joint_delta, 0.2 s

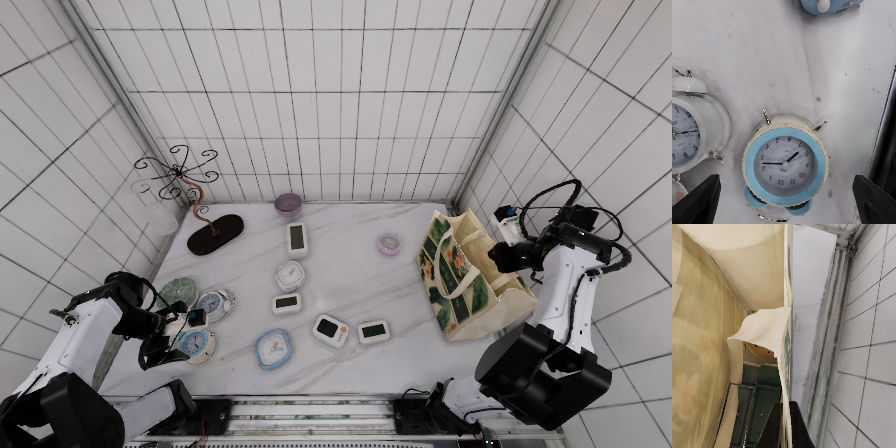R joints -39 89 89 -65 -26 -47, 323 -469 237, 57 11 -82, 24 -97 4, 6. L joints 28 70 47 -73 19 107, 160 327 93, 6 -34 -94, -98 -20 1, 91. Camera -54 -59 800, 65 0 -76, 0 -100 0

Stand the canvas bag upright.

R524488530479536510494 L500500500500500500501
